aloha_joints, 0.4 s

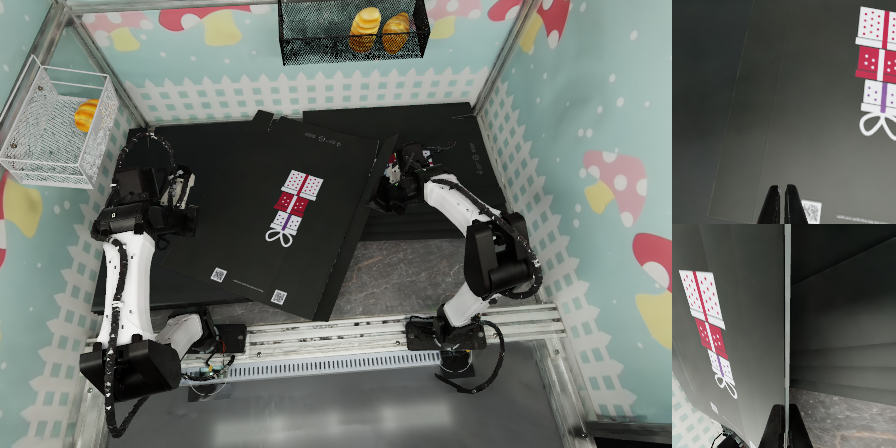R joints 16 94 65 -36 -29 43, 335 -122 110, 20 56 -80, -29 -75 -59, 2. L joints 11 59 60 -61 14 23, 250 317 199, 51 -13 -85, -23 -97 1, 0. Camera -166 -7 965, 46 -2 -89, -2 -100 1
[0.196, 1.031, 1.040, -1.063, 0.236, 0.396, 0.00, 0.279, 1.645, 1.129, -0.631, -0.506, 0.758, 0.02]

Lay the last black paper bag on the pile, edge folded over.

[0.086, 1.024, 1.021, -1.023, 0.210, 0.328, 0.00, 0.209, 1.446, 1.025, -0.803, -0.338, 0.898, 0.00]
